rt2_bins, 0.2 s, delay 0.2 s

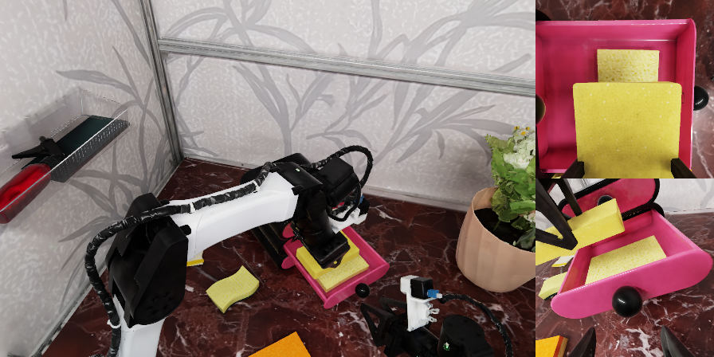R 298 -84 95, 66 71 -26, 63 -70 -33, 52. L 355 31 159, 26 -25 -93, -70 -72 0, 55. Camera -110 29 760, 72 20 -66, 27 -96 0

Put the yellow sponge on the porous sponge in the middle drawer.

0 128 128 128 128 128 128 112 130 126 114 128 129 128 121
